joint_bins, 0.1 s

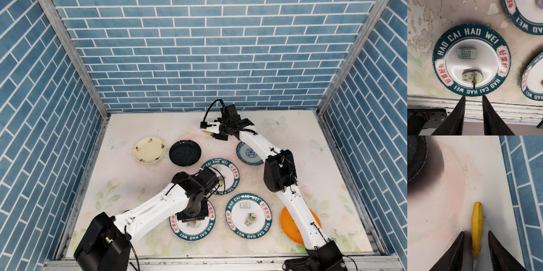R joints 21 163 150 -35 -14 -61, 627 -31 23, 52 45 -72, 85 -20 49, 38. L joints -48 92 68 -64 -1 -50, 192 95 91, 2 -1 -100, 3 -100 1, 28. Camera -78 74 899, 61 -5 -79, -10 -99 -1

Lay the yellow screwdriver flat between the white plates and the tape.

128 128 127 129 128 128 104 128 128 128 128 128 128 77
